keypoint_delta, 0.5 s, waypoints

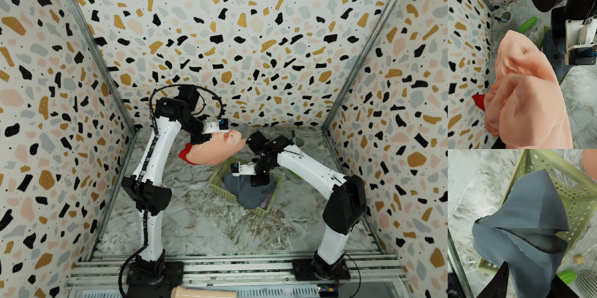R 125 726 431, -21 98 7, 6 -5 100, 44. L -42 571 526, 52 81 26, 1 31 -95, 12. Camera 875, 0 77 64, 100 0 0

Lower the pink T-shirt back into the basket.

R568449489463491500470491508 L500500500500497511500504488
